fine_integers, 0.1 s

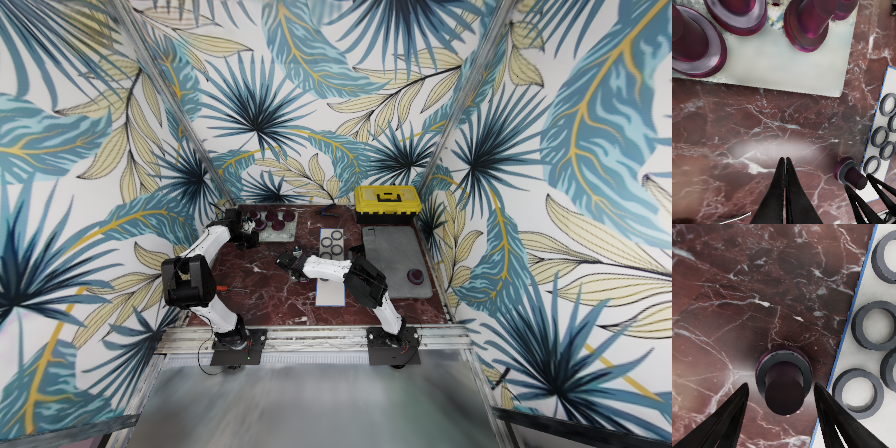R 260 80 47, 38 9 -92, 26 -97 1, 66. L 377 298 105, 29 -25 -93, 10 -95 29, 0. Camera -110 -56 888, 62 -2 -79, -2 -100 2
26017,7969,4723,-30092,-3953,-6206,6555,37713,29759,10504,28339,2096,3949,0

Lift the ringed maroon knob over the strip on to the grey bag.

26042,7687,3963,-30137,-3782,-5989,6380,40798,33329,10902,29267,1251,4569,0
